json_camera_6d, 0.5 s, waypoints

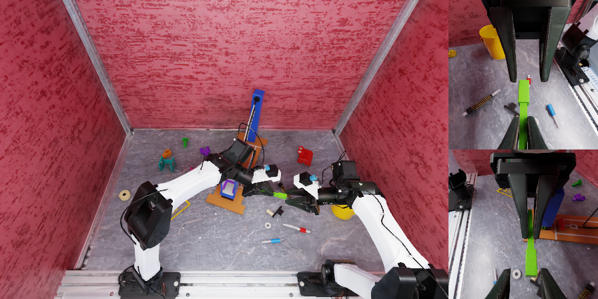R 223 163 748, -86 15 50, 24 -74 63, 30. L 159 147 766, 83 50 25, -26 73 -63, 7. Camera 893, 1 -64 -77
{"right": {"position": [0.223, 0.163, 0.748], "rotation": [-0.460, -0.654, -0.601, 0.236, -0.743, 0.627], "gripper": 0.030}, "left": {"position": [0.159, 0.147, 0.766], "rotation": [0.496, -0.458, -0.738, -0.259, 0.733, -0.629], "gripper": 0.007}}

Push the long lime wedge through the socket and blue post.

{"right": {"position": [0.214, 0.162, 0.761], "rotation": [-0.481, -0.651, -0.587, 0.261, -0.746, 0.613], "gripper": 0.030}, "left": {"position": [0.160, 0.147, 0.766], "rotation": [0.500, -0.451, -0.740, -0.253, 0.741, -0.622], "gripper": 0.000}}
